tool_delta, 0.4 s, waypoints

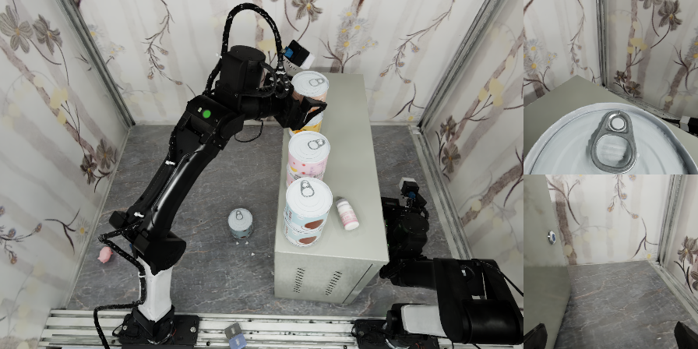R 353 762 465, 14 8 99, 99 3 -15, 94. L 90 458 510, 83 31 47, 49 0 -87, 75. Camera 926, -2 83 56, 100 2 0

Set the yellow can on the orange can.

R500500500500500500500 L484496513500499498484
